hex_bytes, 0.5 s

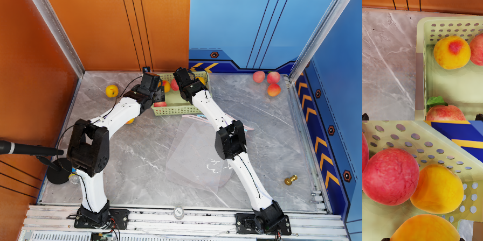R 60 854 692, 23 69 69, 80 -53 27, 53. L -147 792 622, -5 67 74, 100 1 7, 87. Camera 933, -1 86 51, 100 1 0

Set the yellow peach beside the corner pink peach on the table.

9BBA895DC77F8E1A2D7A1800800800800800800103
